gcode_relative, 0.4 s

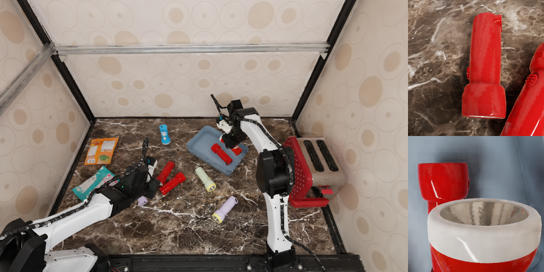R 478 -186 104, 22 12 -97, 61 -79 4, 35. L 299 150 95, 66 -21 -72, -35 -94 -4, 48. Camera -125 -51 885, 64 -1 -77, -2 -100 0

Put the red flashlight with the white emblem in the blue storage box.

T1 G91 G1 X15.6 Y-4.7 Z-5.1 A0.3 B0.3 C-0.3 S20.5
T2 G91 G1 X0.0 Y0.0 Z0.0 A0.0 B0.0 C0.0 S49.1
